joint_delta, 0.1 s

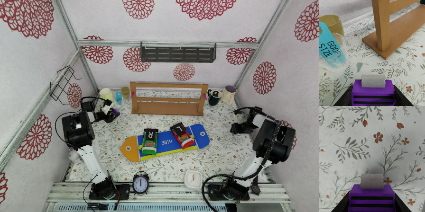R joints -28 107 66 -37 -11 -31, 351 -454 40, 31 4 -95, 8 -100 -2, 53. L joints 24 121 72 -7 55 50, 473 357 70, 62 -63 -47, -71 -70 1, 54. Camera -140 60 876, 64 -1 -77, 0 -100 1

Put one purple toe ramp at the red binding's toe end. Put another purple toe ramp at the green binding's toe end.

R514403411500498486475 L487424515374477486476
